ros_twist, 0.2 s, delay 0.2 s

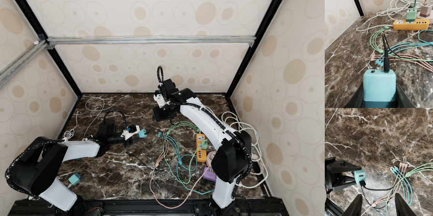R 368 -44 211, 26 41 -87, 42 -86 -28, 48. L 332 55 103, 35 -85 -38, -93 -28 -23, 40. Camera -60 -58 798, 64 -1 -77, -1 -100 0

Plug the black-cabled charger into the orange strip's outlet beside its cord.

right_twist: {linear: {x: -0.016, y: 0.042, z: -0.068}, angular: {x: 0.03, y: -0.03, z: 0.03}}
right_gripper: {position: 0.048}
left_twist: {linear: {x: 0.027, y: 0.028, z: 0.027}, angular: {x: -0.03, y: -0.77, z: -0.27}}
left_gripper: {position: 0.000}
